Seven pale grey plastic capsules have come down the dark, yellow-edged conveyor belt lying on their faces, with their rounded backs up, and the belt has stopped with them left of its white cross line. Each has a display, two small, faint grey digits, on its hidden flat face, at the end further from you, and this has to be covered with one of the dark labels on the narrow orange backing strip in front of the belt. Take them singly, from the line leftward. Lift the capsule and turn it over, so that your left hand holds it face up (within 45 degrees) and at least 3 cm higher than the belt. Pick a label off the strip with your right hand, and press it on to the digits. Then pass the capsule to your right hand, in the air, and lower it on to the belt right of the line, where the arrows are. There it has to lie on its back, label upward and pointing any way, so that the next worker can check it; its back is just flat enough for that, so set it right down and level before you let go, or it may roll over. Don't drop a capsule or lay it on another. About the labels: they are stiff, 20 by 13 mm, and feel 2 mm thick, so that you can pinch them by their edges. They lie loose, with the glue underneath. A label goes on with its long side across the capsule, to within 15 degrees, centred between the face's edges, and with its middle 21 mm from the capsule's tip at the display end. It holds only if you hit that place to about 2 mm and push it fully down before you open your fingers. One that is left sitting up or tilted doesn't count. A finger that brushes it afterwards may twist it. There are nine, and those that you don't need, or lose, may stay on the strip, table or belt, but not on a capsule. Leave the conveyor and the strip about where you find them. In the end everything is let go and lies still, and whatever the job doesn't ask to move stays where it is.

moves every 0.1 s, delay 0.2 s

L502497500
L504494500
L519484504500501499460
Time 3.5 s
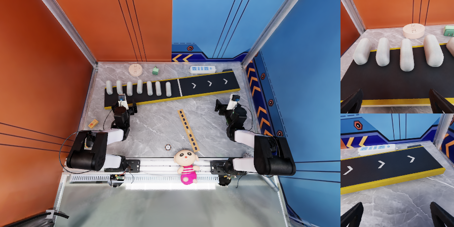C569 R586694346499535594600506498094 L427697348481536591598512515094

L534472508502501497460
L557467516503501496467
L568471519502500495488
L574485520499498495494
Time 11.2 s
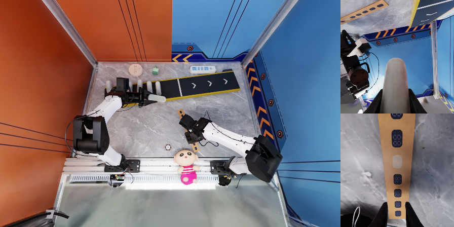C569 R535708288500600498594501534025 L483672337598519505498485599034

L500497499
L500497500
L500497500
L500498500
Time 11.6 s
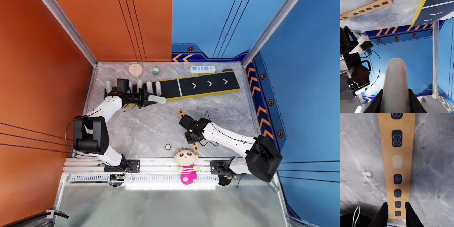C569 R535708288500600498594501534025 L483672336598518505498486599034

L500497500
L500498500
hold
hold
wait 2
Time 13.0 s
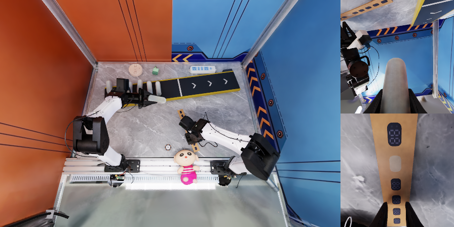C569 R536712288501600497594500534025 L483671336598518505498485599034

R499506502
R499506501
R500504501
R500504501
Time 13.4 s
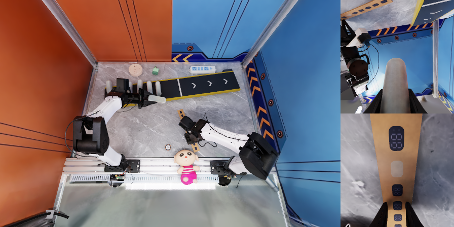C569 R535714288500600498594501534025 L483671336598518505498485599034

R500504500
R500504500
R501504500
R500504500
R500504500501499500492
R500504500501499500492
R501504500500500500492
R502504500
R502504500500500499494
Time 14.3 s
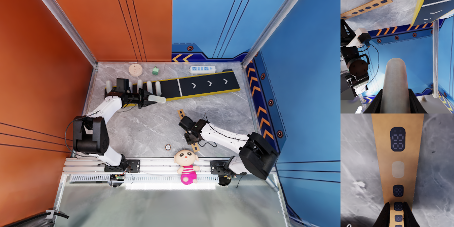C569 R535714288499600498594501534017 L483671336598518505498485599034

R501505499500500499495
R501505499500499499494
R502505499
R502505500500500499495
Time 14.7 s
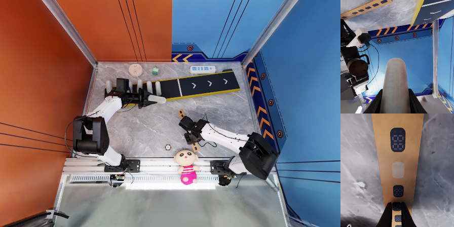C569 R535714289499600498594501534011 L483671336598518505498485599034

R502505500
R502505499
R502505499
R502505499
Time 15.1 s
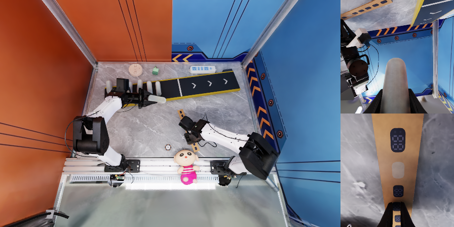C569 R535714289499600498594501534011 L483671336598518505498485599034

R502500499
R503495499
R503485499
R503474499
R497457507501501503490
R490441517502503507490
R478427534504506515490
R472422543503508519490
R467424548503509523504
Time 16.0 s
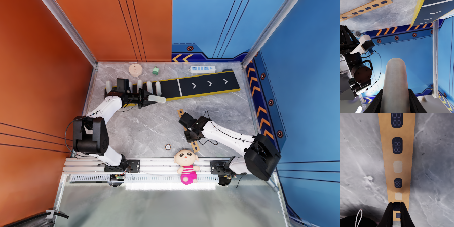C569 R532702294495600500595505531011 L483671336598518505498485599034

R464429549502509524500
R459438549500509525490
R455443551500510526490
R449445553500509525504
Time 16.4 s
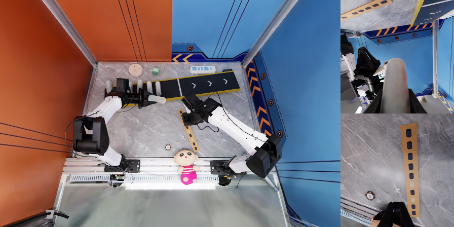C569 R521681312471595507594527521011 L483671336598518505498485599034

R445446554500509523500
R444461546500506518490
R448477535499505512490
R465492517498503507504
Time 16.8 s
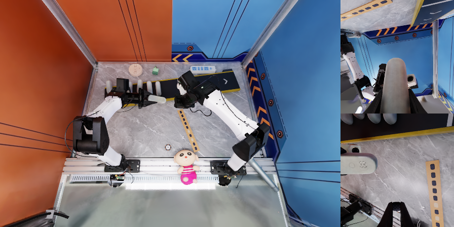C569 R504668331452587513587547514011 L483671336598518505498485599034

R477497505498502504500
R488493497499501503490
R492486498501500504490
R494485499502500504504
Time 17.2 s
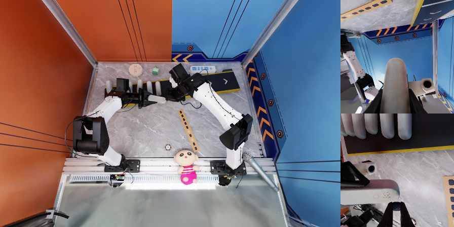C569 R497671336450586511587549509011 L483671336598518505498485599034

R494485500502500504500
R494486500502500504490
R494486500502500504490
R495486500502500503504
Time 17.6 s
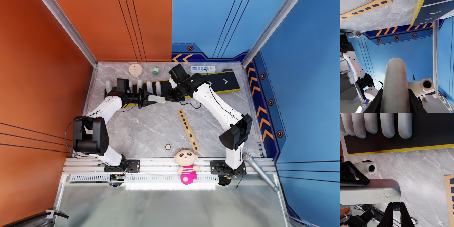C569 R496671336450586511586549509011 L483671336598518505498485599034

R495486501502499503500
R496488500502499502490
R499495499
R501502498499500499504
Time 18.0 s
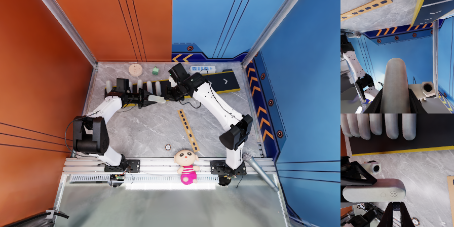C569 R495667337447584513585552510011 L483671336598518505498485599034

R502502498
R502502498499500499490
R502502498
R501502499500500499504
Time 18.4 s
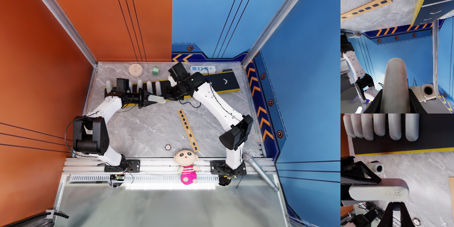C569 R495667336447584513585552510011 L483671336598518505498485599034

hold
R501501499500500500490
hold
R501501500500500500504
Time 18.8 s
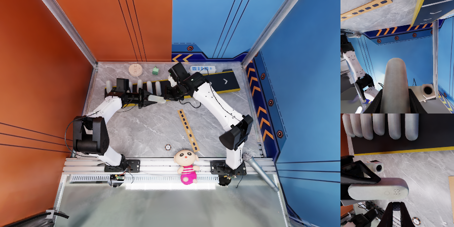C569 R495667336447584512585552510011 L483671336598518505498485599034

hold
R501499501501500500490
hold
R501499501501500500504
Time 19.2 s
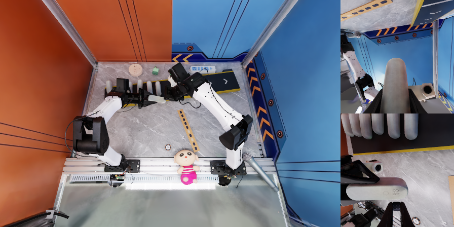C569 R495668336448584512585552510011 L483671336598518505498485599034

R500498501
R500497501501500501490
R499498501
R499499501501500501504
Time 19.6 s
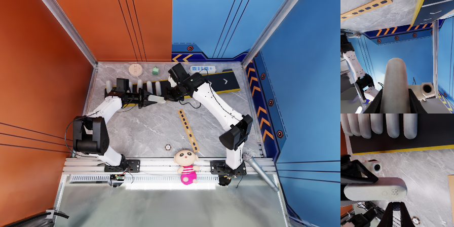C569 R495668336448584512585551510011 L483671336598518505498485599034

R496502501
R494505501501500501490
R494505501
R494504500501500500504
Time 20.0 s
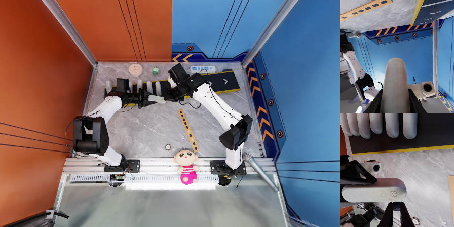C569 R495670336448584512585551510011 L483671336598518505498485599034

R495501501
R496500501501501500490
R498500502
R498500502501501500504
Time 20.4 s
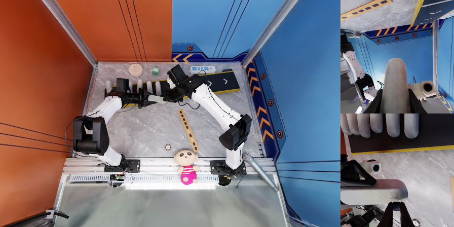C569 R494671335447584511585552511011 L483671336598518505498485599034

R498500502
R498500501500501500490
hold
R499500501500501500504
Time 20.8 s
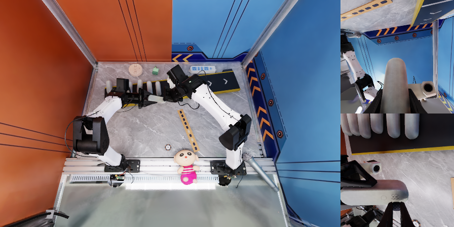C569 R493671336448584512585551511011 L483671336598518505498485599034

hold
R499500501500500500490
hold
R499500501500500500504
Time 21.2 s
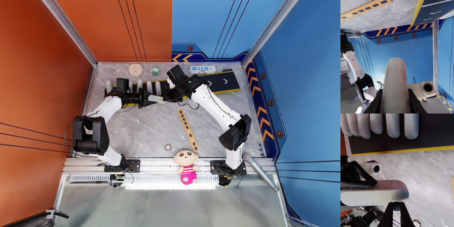C569 R493671336448584512585551510011 L483671336598518505498485599034

R499500502
R499500503500500500490
R497504503
R496509503499500500504
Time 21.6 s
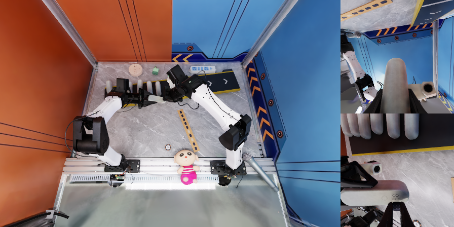C569 R493669336447584513585552510011 L483671336598518505498485599034

R495516502
R492520503499500499490
R492523502 L500499500
R493525502497500498504 L501499500
